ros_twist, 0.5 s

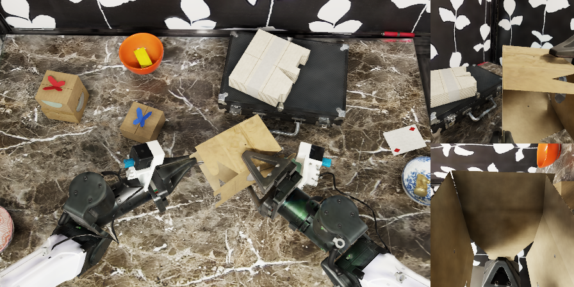R 267 -48 219, 67 74 -3, -2 -2 -100, 93. L 282 61 215, 50 -86 -1, -86 -50 8, 2. Camera -1 -3 939, 40 2 -92, 1 -100 -2

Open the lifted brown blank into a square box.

right_twist: {linear: {x: -0.001, y: 0.000, z: 0.000}, angular: {x: 0.01, y: 0.00, z: 0.00}}
right_gripper: {position: 0.093}
left_twist: {linear: {x: 0.001, y: 0.000, z: 0.000}, angular: {x: 0.01, y: 0.02, z: -0.01}}
left_gripper: {position: 0.000}
